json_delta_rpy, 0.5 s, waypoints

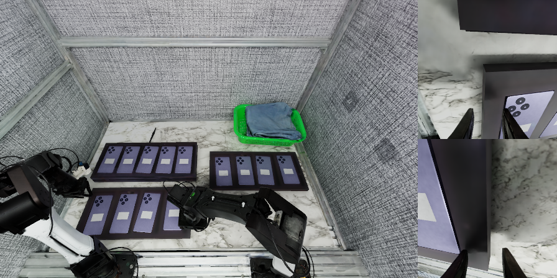R 138 22 34, -9 20 -97, 2 -98 -21, 38. L 246 486 48, -4 -18 -98, 7 -98 18, 34. Camera -47 -58 800, 64 2 -77, 3 -100 0

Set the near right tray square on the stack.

{"right": {"position": {"x": 0.0, "y": -0.1, "z": 0.0}, "rotation": {"roll": 0.1, "pitch": 0.0, "yaw": -0.1}, "grip": 0.42}, "left": {"position": {"x": -8.9, "y": -2.5, "z": -15.1}, "rotation": {"roll": -1.0, "pitch": 1.4, "yaw": -0.5}, "grip": 0.38}}
